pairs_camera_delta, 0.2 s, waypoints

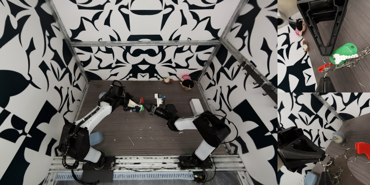R 40 85 809, -88 -39 29, 31 2 95, 1. L -13 62 812, 73 7 68, -34 90 27, 1. Camera 885, 1 -62 -78

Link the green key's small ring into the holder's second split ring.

R: position x=+0 y=+0 z=+0 grip=-1 | L: position x=+0 y=+0 z=+0 rotation rx=+0.1 ry=+0.0 rz=+0.0 grip=-1
